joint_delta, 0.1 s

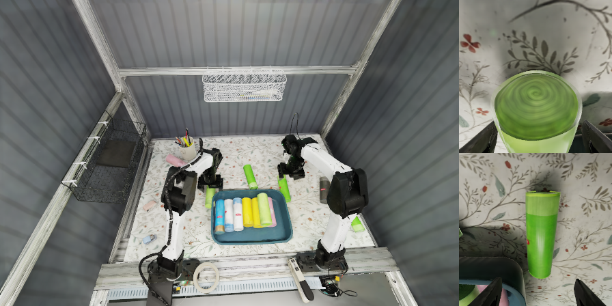R joints 12 109 91 -71 0 14, 352 -226 113, 0 1 -100, -4 -100 -1, 72. L joints -22 125 95 -68 3 -19, 349 156 29, -17 0 -99, -5 -100 1, 76. Camera -124 90 908, 63 -4 -77, -6 -100 0

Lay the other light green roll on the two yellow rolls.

R500502490513500502501 L500500500500500500460
